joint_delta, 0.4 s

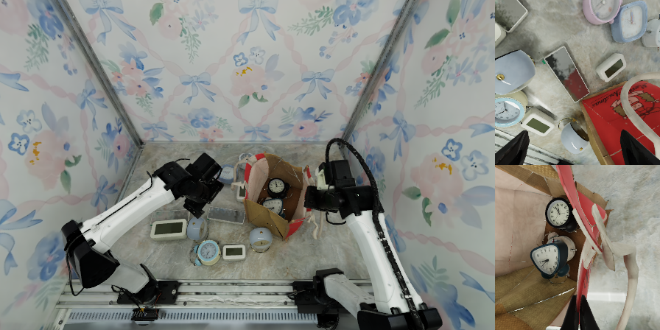R joints 8 61 71 -70 -7 18, 242 -254 246, 47 18 -86, -9 -96 -25, 3. L joints -42 87 87 -70 -5 -94, 257 92 216, 29 -16 -94, 74 -58 33, 87. Camera -120 -42 884, 63 0 -78, 0 -100 0

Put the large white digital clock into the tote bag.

R500500500500500500497 L556446397515514410499
